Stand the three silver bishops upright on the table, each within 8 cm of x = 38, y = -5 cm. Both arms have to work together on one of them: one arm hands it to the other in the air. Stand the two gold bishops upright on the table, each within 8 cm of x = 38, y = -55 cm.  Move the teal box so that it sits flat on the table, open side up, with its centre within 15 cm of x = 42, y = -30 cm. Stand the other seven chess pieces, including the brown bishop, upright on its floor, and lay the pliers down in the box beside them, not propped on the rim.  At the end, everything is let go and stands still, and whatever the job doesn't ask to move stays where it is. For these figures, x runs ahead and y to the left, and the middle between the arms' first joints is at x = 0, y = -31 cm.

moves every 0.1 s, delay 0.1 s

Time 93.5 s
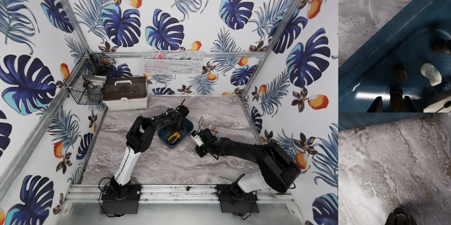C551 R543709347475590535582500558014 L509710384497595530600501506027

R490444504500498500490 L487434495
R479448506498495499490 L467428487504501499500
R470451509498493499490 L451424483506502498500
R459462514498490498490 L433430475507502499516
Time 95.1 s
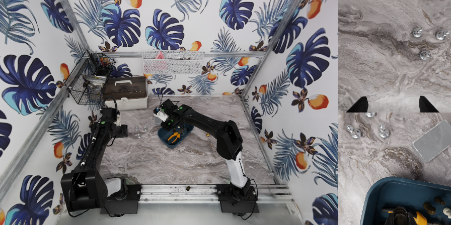C551 R491691373465590525556498583014 L428683356495589545600501508060

R490519500500496502490 L505512506507510499500
R491513499501497503490 L506505509509506499500
R492511499500497503490 L505500511509505500500
R492506499500497502490 L504493511509503500500
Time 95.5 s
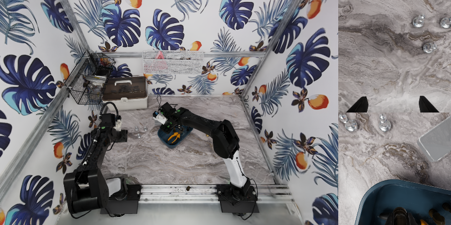C551 R490697373465591524554498584014 L428690355499589545600500502060

R493503499500497502490 L504489511508503499500
R494503498499497502490 L504488509507502499500
R495504497499498501490 L505489507506502499500
R495504497 L504489507506502499500
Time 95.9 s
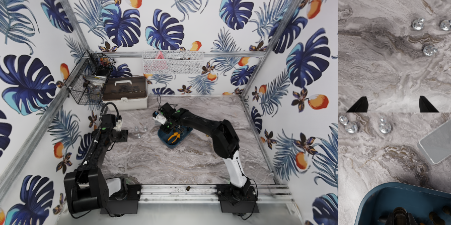C551 R489696374464590525554498584014 L428690356499589546600501501060

R496505497 L504489506506502499500
R496504497 L504490506505502499500
R497503498 L503492504504502499500
R498501499 L502495503
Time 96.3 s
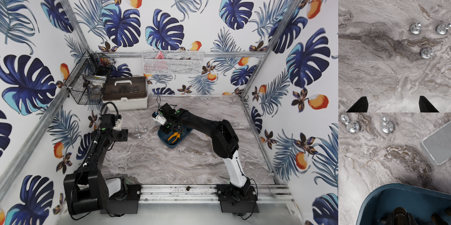C551 R489697373464590524553499585014 L429688357500587549600500500060

L501497502
L501497501
L500498501
L500498501
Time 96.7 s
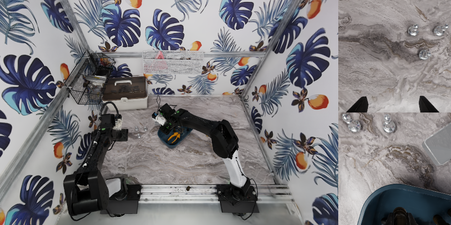C551 R488698373463590523553499585014 L429688358501586551600499499060

hold
hold
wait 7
R499507500
R499515499
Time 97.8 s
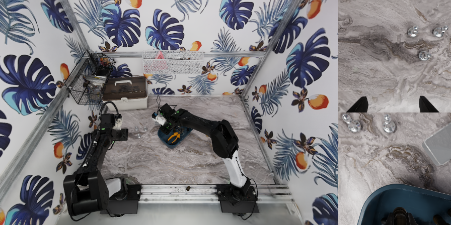C551 R488698373463590523553499585014 L429687358501586551600499499060

R499527498
R501539496
R501543497
R501540499
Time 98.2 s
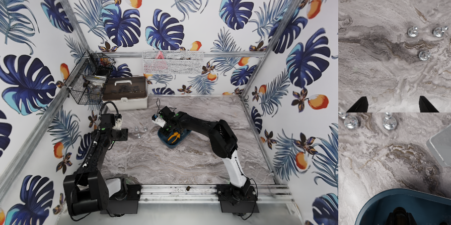C551 R488707372463590523552499585014 L429687358501586551600499499060

R500527501
R500517501
R500508501
R501506500
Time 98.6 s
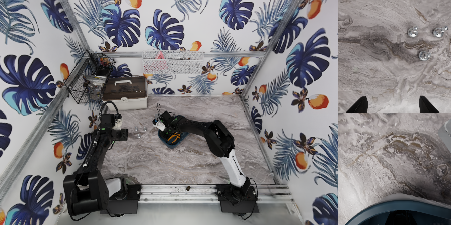C551 R487713373463590524552499585014 L429687358501586551600499499060

R503506499
R504507497
R505508497
R505508496
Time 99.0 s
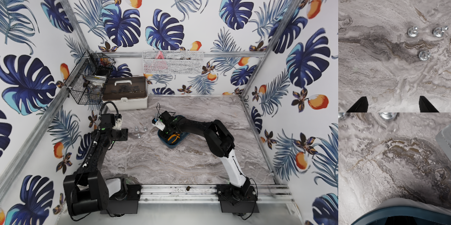C551 R487713373462589524552499585014 L429687358501586551600499499060

R505507497
R503504499
R501502500499500500514
R500501501500500500514
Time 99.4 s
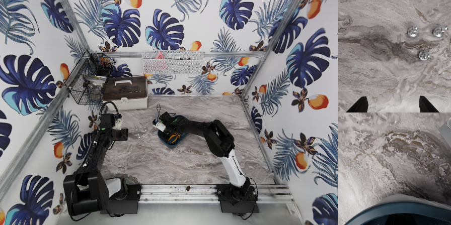C551 R488714372463590523552499585015 L429687358501586551600499499060

R501500501500500500512
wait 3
R501485500
R501470500
R501455500
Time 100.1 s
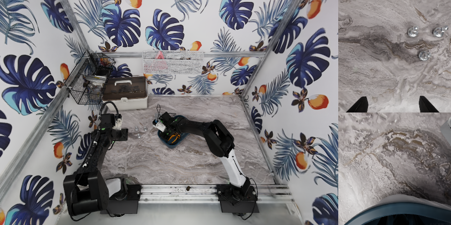C551 R488715371464591522552500585027 L429687358501586551600499499060

R498439502
R498430502502500503500
R500425501502500503500
R505433492502499502500
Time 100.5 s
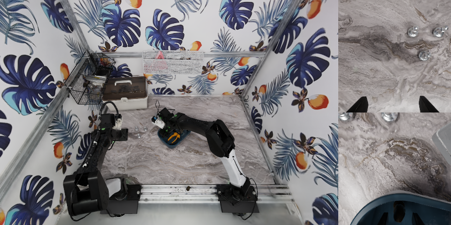C551 R487705373465591522552500585027 L429687358501586551600499499060

R509443484501498501500
R520461462499495499500
R525473445499491499500
R532482425499488498500
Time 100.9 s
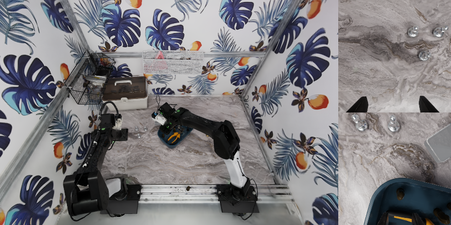C551 R491694368465591521551500586027 L429687358501586551600499499060

R531482419500485499500
R529480419502484501506
R529481421502484502506
R530484422502485502500
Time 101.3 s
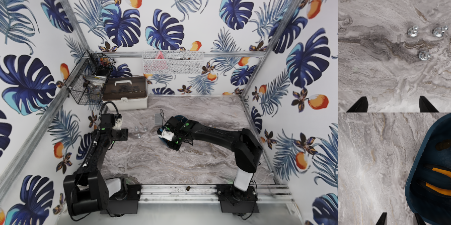C551 R503694340468594512538501593031 L429687358501586551600499499060

R531487422501485501500
R533489422501486500500
R535491422501487499500
R536498428500490498500
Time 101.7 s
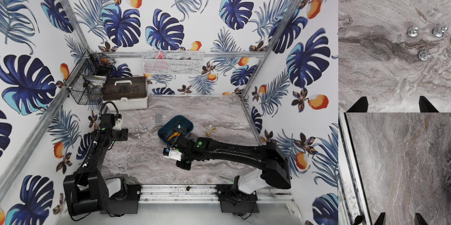C551 R513692309467594505517500599032 L429687358501586551600499499060

R535504435500492497500
R528513455500497497500
R521518471501500498500
R512518489501503499500
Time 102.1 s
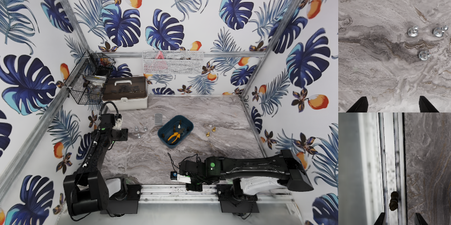C551 R523697290471596500505501600032 L429687358501586551600499499060

R503514498501503502500
R497507502501503504500
R495505502501502504500
R496501502501502503500
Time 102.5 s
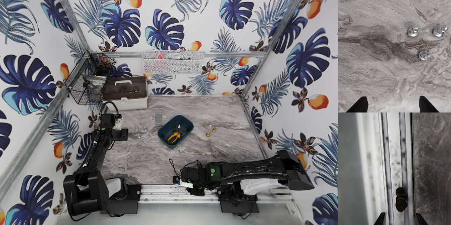C551 R524702289472596501506501600032 L429687358501586551600499499060

R498499502501501502500
R499498502
R500498502
R501498502
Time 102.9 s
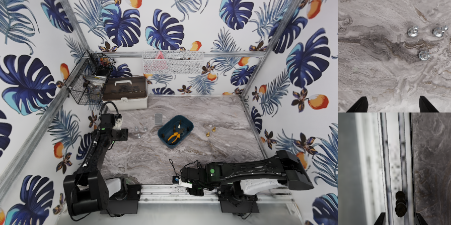C551 R523702289470595501507501600032 L429687358501586551600499499060

R502498502
R502498501
R502498501
R501498501
R501498500
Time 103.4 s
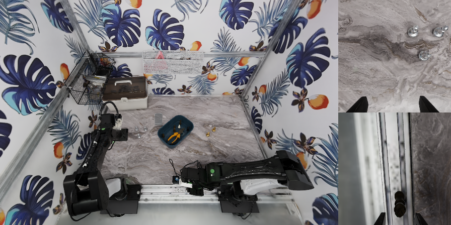C551 R523702289470595502507500600032 L429687358501586551600499499060

R501498500
hold
hold
hold
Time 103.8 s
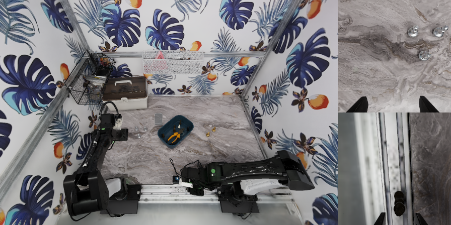C551 R523702289469595502507500600032 L429687358501586551600499499060

hold
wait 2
R500509500
R501517500
R500526500
